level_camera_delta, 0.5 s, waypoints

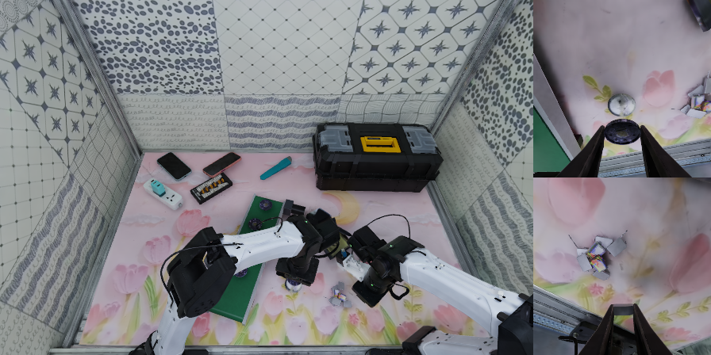R 271 826 269, 0 100 0, 76 0 66, 22. L 82 828 318, 0 100 0, 94 0 -34, 43. Camera 887, 0 77 64, 100 0 0

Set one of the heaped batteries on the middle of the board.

R500500500500500500496 L498507498499499501489
